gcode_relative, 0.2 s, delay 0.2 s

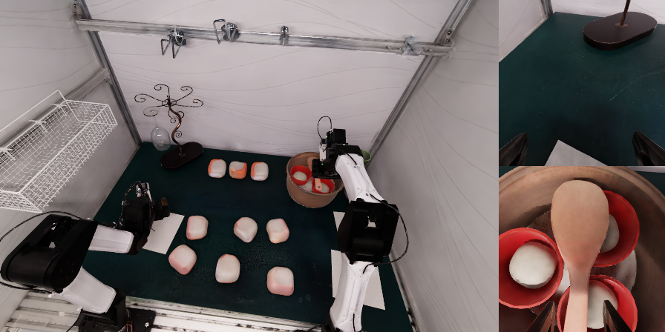R 528 -298 151, 47 1 -88, 5 -100 1, 42. L 374 344 63, 86 28 -43, 31 -95 -1, 94. Camera -91 -58 804, 69 4 -72, 10 -99 4

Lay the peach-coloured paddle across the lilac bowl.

T1 G91 G1 X-0.1 Y-0.1 Z-5.7 A0.0 B0.0 C0.0 S41.8
